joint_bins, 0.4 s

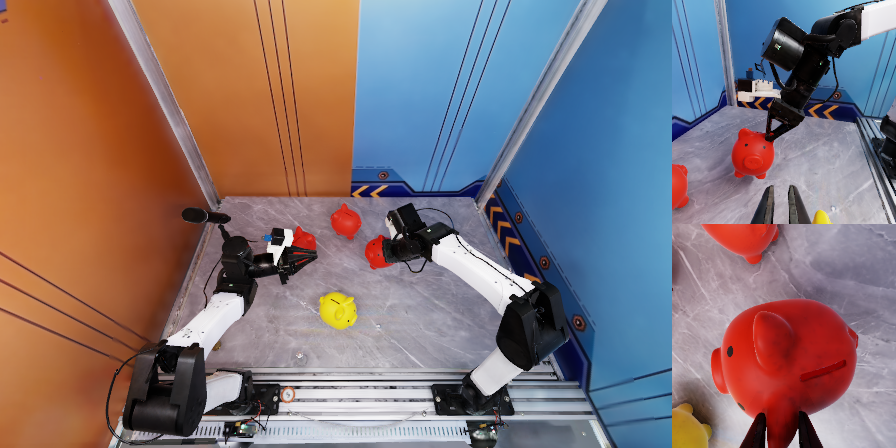R joints 28 95 79 -46 1 18, 364 -112 160, 44 21 -87, 21 -97 -13, 21. L joints -6 72 36 36 72 -2, 283 116 270, 24 -97 0, -97 -24 3, 10. Camera -120 51 868, 65 0 -76, 0 -100 0

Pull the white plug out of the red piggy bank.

116 103 93 168 78 145 0 129 129 128 129 130 129 27
